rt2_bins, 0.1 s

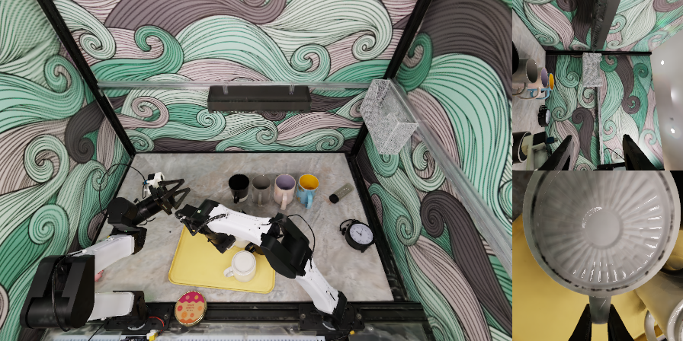R 222 42 77, 14 -15 -98, -72 -70 1, 15. L 324 166 280, 55 -82 15, -5 15 99, 48. Camera -133 -67 898, 65 0 -76, 0 -100 0

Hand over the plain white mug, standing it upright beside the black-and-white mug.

0 127 126 130 124 130 127 255 132 122 123 131 122 124 125
